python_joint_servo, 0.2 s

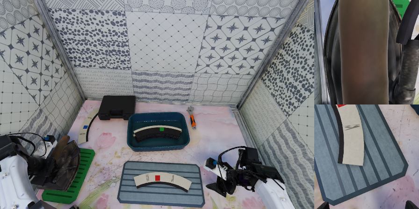R joints -9 57 42 -63 -37 -73, 186 -227 122, 22 57 -79, 93 -37 -1, 78. L joints 49 68 63 -70 12 49, 180 458 166, 31 3 -95, -3 -100 -5, 33. Camera -55 14 820, 69 1 -72, 4 -100 2
right.servo_j([-0.149, 0.997, 0.727, -1.103, -0.640, -1.272])
right.gripper.move(0.078)
left.servo_j([0.850, 1.195, 1.107, -1.228, 0.201, 0.858])
left.gripper.move(0.033)

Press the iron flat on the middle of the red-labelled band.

left.servo_j([0.823, 1.192, 1.106, -1.250, 0.199, 0.880])
left.gripper.move(0.000)
